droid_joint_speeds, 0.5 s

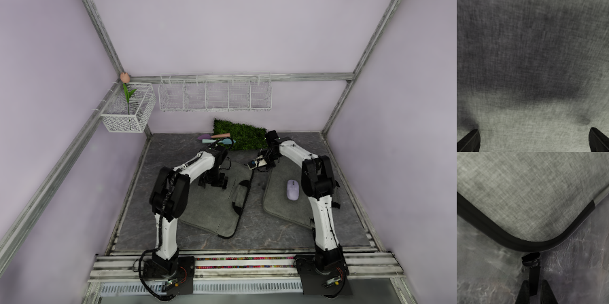R joints 18 135 110 -51 -20 -98, 476 -109 24, 12 39 -91, 88 38 28, 9. L joints -31 114 88 -64 0 -17, 332 134 55, -3 1 -100, -17 -99 0, 88. Camera -119 72 875, 64 -1 -77, -2 -100 0

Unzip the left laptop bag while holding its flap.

[-0.01, 0.09, 0.16, -0.10, -0.04, -0.10, 1.00, 0.00, 0.00, 0.00, 0.00, 0.00, 0.00, 0.04]
